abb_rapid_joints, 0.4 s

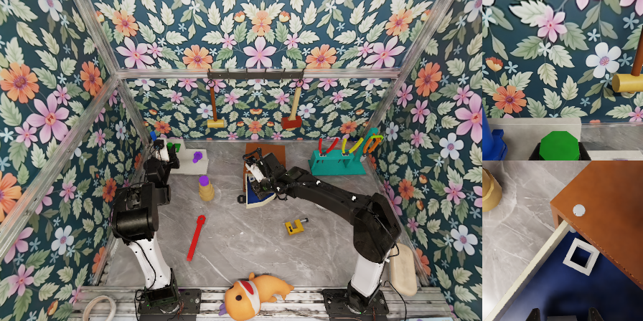R joints 41 107 85 -32 2 3, 371 9 135, 45 36 -82, 62 -79 0, 33. L joints 12 112 53 60 14 -1, 534 369 188, 100 -5 1, -5 -100 0, 22. Camera -119 66 889, 64 1 -77, 0 -100 -1
T_ROB_R: MoveAbsJ [41.5,106.7,84.6,-32.1,2.0,2.7], vmax, fine, tool0;
T_ROB_R: g_MoveTo 32.8;
T_ROB_L: MoveAbsJ [11.8,111.9,53.5,60.3,14.2,-1.3], vmax, fine, tool0;
T_ROB_L: g_MoveTo 21.9;

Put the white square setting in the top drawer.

T_ROB_R: MoveAbsJ [41.6,105.9,88.8,-37.6,2.1,2.7], vmax, fine, tool0;
T_ROB_R: g_MoveTo 32.7;
T_ROB_L: MoveAbsJ [11.4,113.2,55.8,57.7,13.3,-1.5], vmax, fine, tool0;
T_ROB_L: g_MoveTo 0.0;
